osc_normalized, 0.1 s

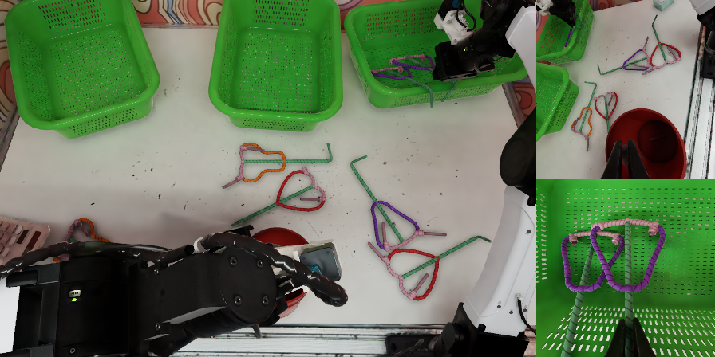R 532 -367 97, 36 9 -93, 21 -98 -1, 7. L 111 -19 233, 47 -62 -63, -88 -29 -38, 4. Camera -16 15 690, 45 -3 -89, -1 -100 3

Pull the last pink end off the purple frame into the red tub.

[0.000, 0.000, -0.003, 0.000, 0.000, 0.000, 0.89, 0.000, 0.000, 0.000, 0.000, 0.000, 0.000, 0.99]
